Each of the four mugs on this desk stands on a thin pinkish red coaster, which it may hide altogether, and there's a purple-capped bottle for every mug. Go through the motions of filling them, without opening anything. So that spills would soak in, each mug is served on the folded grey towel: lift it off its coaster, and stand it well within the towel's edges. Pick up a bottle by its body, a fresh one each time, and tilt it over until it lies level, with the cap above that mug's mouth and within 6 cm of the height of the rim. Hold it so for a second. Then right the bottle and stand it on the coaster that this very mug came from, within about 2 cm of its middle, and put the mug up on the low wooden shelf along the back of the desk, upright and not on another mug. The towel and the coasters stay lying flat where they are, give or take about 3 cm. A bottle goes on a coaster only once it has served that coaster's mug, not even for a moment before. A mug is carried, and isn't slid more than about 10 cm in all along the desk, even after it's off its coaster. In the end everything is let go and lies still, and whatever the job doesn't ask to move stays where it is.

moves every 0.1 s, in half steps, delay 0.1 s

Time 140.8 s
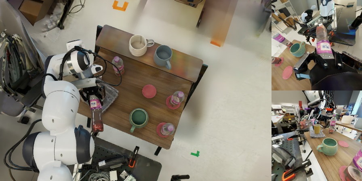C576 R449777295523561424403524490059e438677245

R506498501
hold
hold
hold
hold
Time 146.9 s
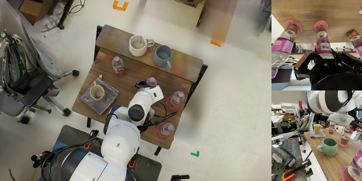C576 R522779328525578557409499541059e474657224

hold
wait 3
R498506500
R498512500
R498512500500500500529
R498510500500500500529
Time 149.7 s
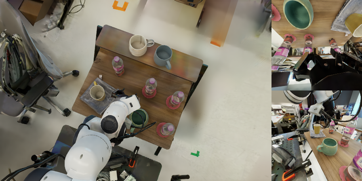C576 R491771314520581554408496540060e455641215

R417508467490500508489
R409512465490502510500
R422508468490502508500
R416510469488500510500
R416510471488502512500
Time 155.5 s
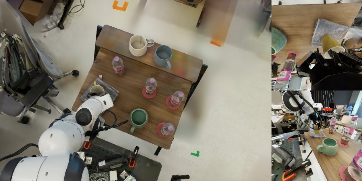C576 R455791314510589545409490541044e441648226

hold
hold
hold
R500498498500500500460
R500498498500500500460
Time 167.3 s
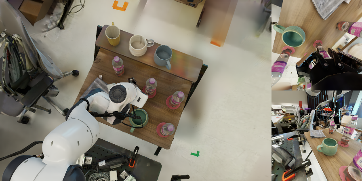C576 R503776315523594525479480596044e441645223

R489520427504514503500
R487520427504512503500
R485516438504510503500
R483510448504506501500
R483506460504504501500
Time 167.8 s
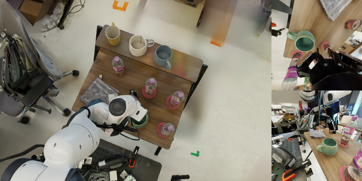C576 R503782301524595522488480597044e442643221

R481502468
R482500474
R483498481
R486498485506500501500
R488496488506500501500
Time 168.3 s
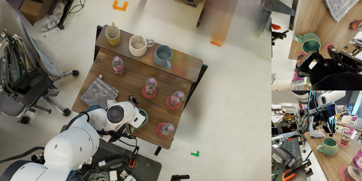C576 R502785294524595521490480598044e442643220

R492496488
R494496489
R495492493
R496490497
R495488503
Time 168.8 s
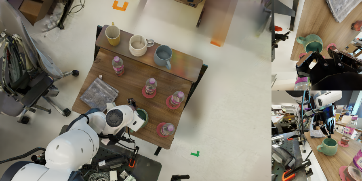C576 R501787291524595521492480598044e442642219

R495486505506496501500
R497486508504496501500
R497488506
R499488504
R500492502
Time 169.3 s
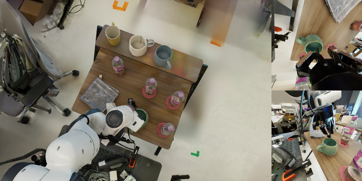C576 R500786291524594523492479597044e443642219

R500496500
hold
hold
hold
hold
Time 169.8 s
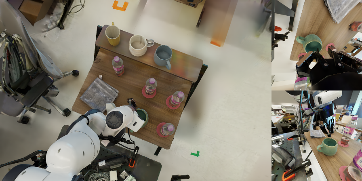C576 R500785292524594524490478597044e444641218

hold
R507526507
R512550512
R519570518
R528584523
R530580526
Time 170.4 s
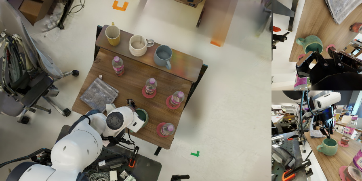C576 R500789291523594524490478597044e447643219

R527570529
R520550526
R514534523
R511522518
R509516516
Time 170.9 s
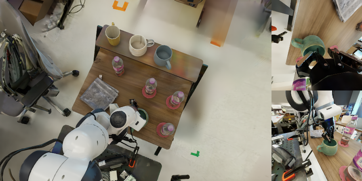C576 R503797293523594524490478597044e451649226

R508514514
R508514512
R506514509
R505514507
R503510505500502500460
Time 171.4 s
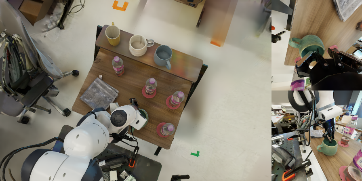C576 R503798295524594524490478597044e451650227

R500504502500502500460
R500500500502502500460
R498496500502502500470
R498494498502502500480
R498494498500502500489
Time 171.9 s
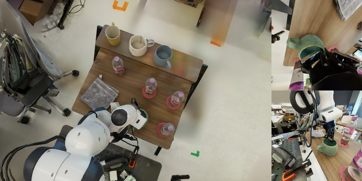C576 R504799295524594524490478597011e452651228

R498494498500502500493
R498494498500500500493
R498494498500500500493
R498494498
R498494498
R498494498
R498494498
R498484498
R498472498
R494460501
R487448502
R463446516
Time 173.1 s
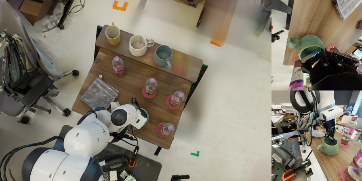C576 R505797296525594524490478597008e450651227

R440446530
R442458528
R433468535
R432476537
R429478542
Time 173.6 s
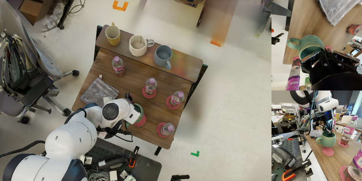C576 R495790302524594525489477597008e440647225

R447480537
R445482545
R444484551
R437484558
R450490550
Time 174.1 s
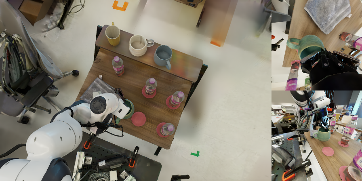C576 R482787307523594524489477597008e430646224

R448494554
R445498555
R440498560
R454498553
R448498554
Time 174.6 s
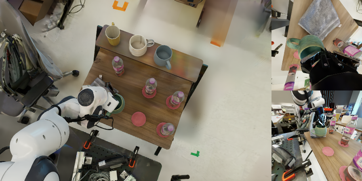C576 R469785315522594525490477597008e422648223

R445500555
R441500558
R432502563
R434504559
R448506552497500493493
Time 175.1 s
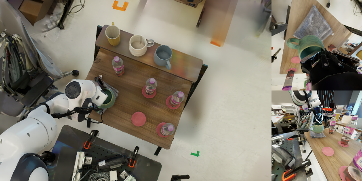C576 R455785322521595525491477597008e414651223

R461512546497500493493
R474514540497500493493
R481516535497500493493
R491512529497500493493
R496516524497500493493
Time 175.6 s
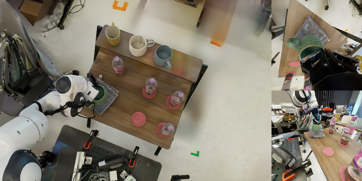C576 R446786327521594525491477597008e409655224

R498520520
R501522516
R501524516
R499520516
R499520516
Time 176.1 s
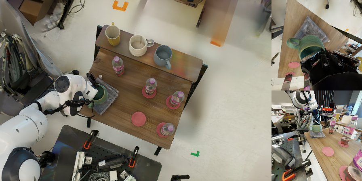C576 R445789328523594524490478597008e407657226

R499522516
R501518516
R501514516
R503510519
R503506519
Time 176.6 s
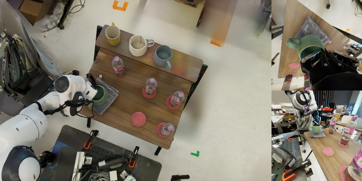C576 R445791328524594523490479597008e406659226

R503506519
R503506519
R503506517
R504506511
R505504507
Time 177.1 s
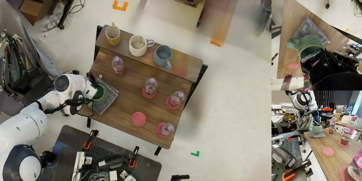C576 R445791330524594524490478597008e406660227

R502502500
hold
R499498496
R497498495
R499498496
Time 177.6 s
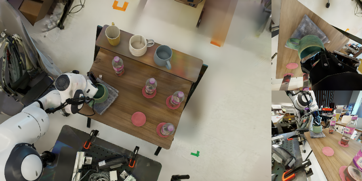C576 R446792331524594524490478597008e407661228

R499498496
R499498496
R499498496
R498498498
R498498498
R498506498
R498514498
R498514498500500502536
R500512498502500500536
R504508501502500500535
R504506501502500500525
R500488498502500500516
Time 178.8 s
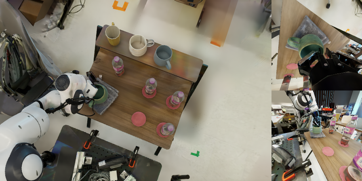C576 R445793330524594523490479597033e407660228

R497470493502500500506
R492450486
R488438477
R492440474497500495500
R496448475495498493500
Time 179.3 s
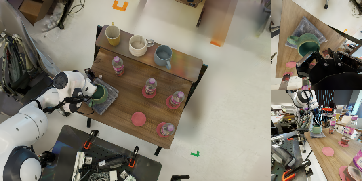C576 R444786332523594525489477597044e407657226

R516454493491494482500
R534458512489488474500
R551464536488486467500
R558468559488484463500
R557480567490484464500
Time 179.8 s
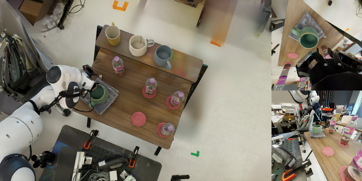C576 R448775333531593521482484597044e405655222

R557492569493484462500
R549504566492484464500
R544510559494484466500
R539512554493486470500
R527512541496488477500
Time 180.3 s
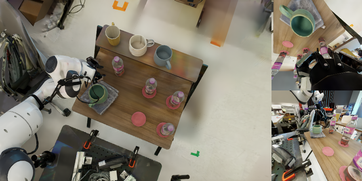C576 R457771343546587521473491596044e403661227

R522512536496490479540
R519512532496490479540
R517512529496490479540
R515512529495490481532
R510512524497492483522
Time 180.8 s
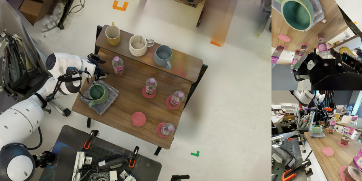C576 R461771347553582521469496595070e401667229

R510512522499492486513
R510512522498492487500
R508512522498494489500
R505512519497494491500
R503512517499494492500
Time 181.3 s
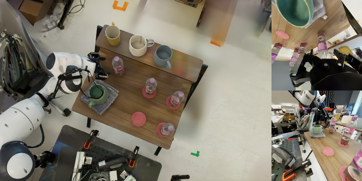C576 R464771349557579522467498594088e400670231

R499512514499494494500
R498512512499494494500
R498512512499494494500
R498512512499494494500
R498512512499496496500
R499508508
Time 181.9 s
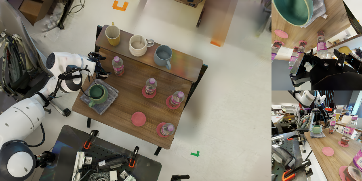C576 R464771350558578522466499594088e400672231

R499504506
hold
hold
hold
hold
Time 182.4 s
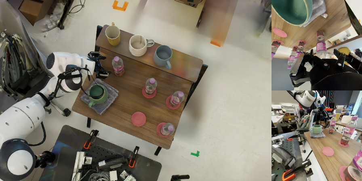C576 R464772351560577522465500594088e399674232

R496500497
R496500497
R496500497
R496500497
R496500497
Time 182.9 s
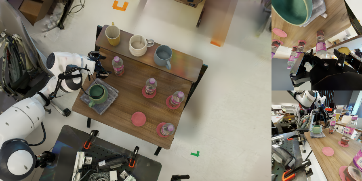C576 R464772351559577522465500594088e399674232

R496500497
R496500497
R496500497
R496500497
R496500497
R496500497
R498500498
R499500496
R499502496
R499502496
R499502496
R501502496
R516512501
R533522508
R554536518
R570546531
R574546538
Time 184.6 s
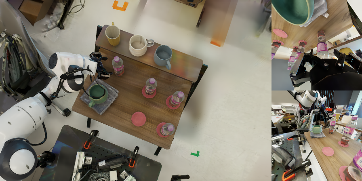C576 R467774350558578521465501594088e401674233

R571546545
R555540544
R539534542503498494500
R522526536503496494500
R513520531503496496500
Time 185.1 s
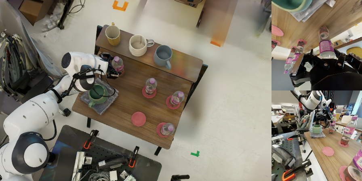C576 R477780353558579521466500594088e407678238

R507516528
R508514526
R510512524
R512514523
R511514520503500496460
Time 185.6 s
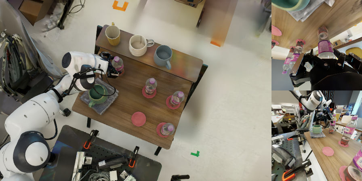C576 R477780354558579522465500594088e407679239

R509512516501500496460
R504508509500500498460
R499502504500500498460
R498496500500500500460
R496494497500502500460
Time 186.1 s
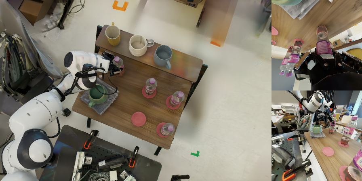C576 R479782357559578522464500593060e408683241

R496496497500502500460
R496496497500502500460
R496496497
R496496497
R496496497
R496496497
R498484498
R501474494
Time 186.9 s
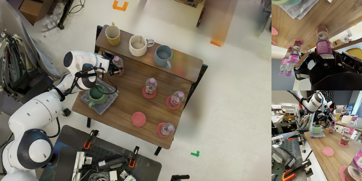C576 R478782357559578523464500593060e408682240

R497458491500502502490
R494444489499502506490
R479442482497504516490
R464446475493504525490
R443460465491504539490
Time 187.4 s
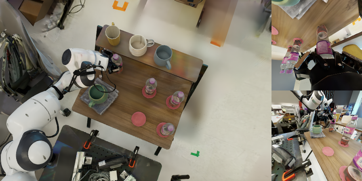C576 R477777359557579523465498594060e409679240

R428474461487504550490
R421484455487502559490
R421488453487502561490
R419490451489502561490
R418492449489500561490
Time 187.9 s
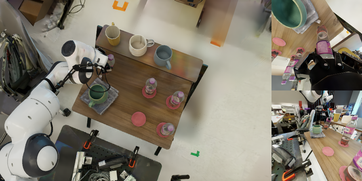C576 R464774355533593517472493596060e416668237

R415496444489500561490
R415500440487500559490
R418502435487500559490
R421502431487500559490
R426504428487500559490
